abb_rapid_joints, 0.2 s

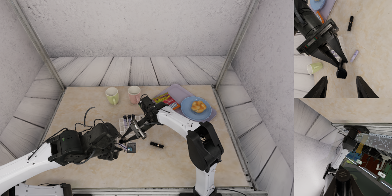R joints 36 107 84 -52 -68 78, 220 44 199, -46 81 -36, -69 -58 -43, 19. L joints -64 69 76 -62 -16 41, 172 60 262, 50 -38 -78, -83 6 -56, 46. Camera -129 -57 884, 66 0 -75, 0 -100 0
T_ROB_R: MoveAbsJ [35.8,107.2,84.1,-52.0,-68.2,78.5], vmax, fine, tool0;
T_ROB_R: g_MoveTo 19.1;
T_ROB_L: MoveAbsJ [-64.3,69.0,76.1,-61.9,-16.3,40.9], vmax, fine, tool0;
T_ROB_L: g_MoveTo 45.7;

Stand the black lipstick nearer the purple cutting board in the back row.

T_ROB_R: MoveAbsJ [35.7,107.7,84.7,-52.6,-68.0,78.3], vmax, fine, tool0;
T_ROB_R: g_MoveTo 6.0;
T_ROB_L: MoveAbsJ [-64.6,69.1,76.2,-61.8,-16.5,40.3], vmax, fine, tool0;
T_ROB_L: g_MoveTo 46.2;
